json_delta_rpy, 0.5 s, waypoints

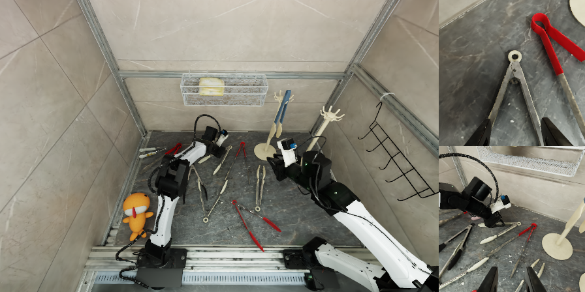R 293 -137 329, 81 46 -36, 50 -87 0, 29. L 533 65 73, 48 -40 -78, -64 -77 0, 51. Camera -114 72 885, 64 0 -77, 1 -100 1

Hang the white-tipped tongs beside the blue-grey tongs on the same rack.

{"right": {"position": {"x": -0.4, "y": 0.2, "z": 0.0}, "rotation": {"roll": -0.1, "pitch": 0.2, "yaw": 0.0}}, "left": {"position": {"x": 15.9, "y": -14.1, "z": -38.8}, "rotation": {"roll": -0.1, "pitch": 0.1, "yaw": -0.4}, "grip": 0.84}}
